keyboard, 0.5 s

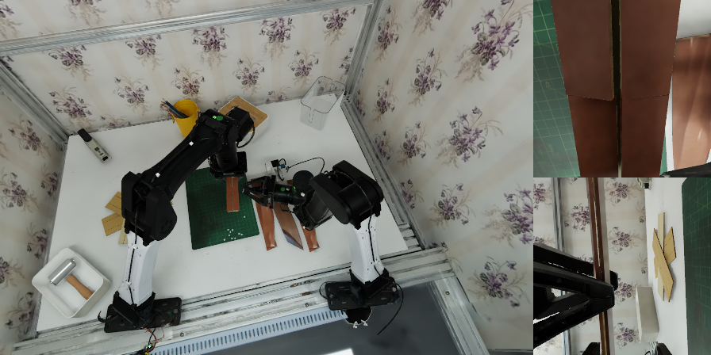R -72 769 410, -98 4 18, 3 100 -5, 29. L -116 751 439, 0 100 0, 100 0 9, 35. Camera 877, -1 86 51, 100 1 0

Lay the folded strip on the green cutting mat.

R> d1 f22 w48 k1 q7 l18 x17 L> a8 f31 s13 x4
